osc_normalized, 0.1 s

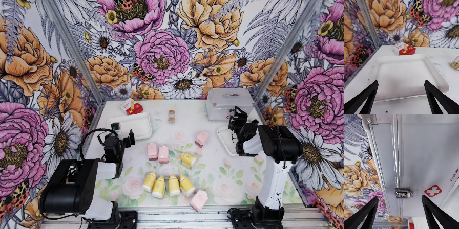R 519 -323 120, 100 0 2, 2 1 -100, 85. L 389 323 116, 95 11 -28, 11 -99 -1, 93. Camera -62 58 798, 65 -1 -76, -1 -100 0

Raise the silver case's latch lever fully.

[0.013, 0.005, 0.003, 0.000, 0.000, 0.000, -0.83, 0.000, 0.000, 0.000, 0.000, 0.000, 0.000, -1.00]
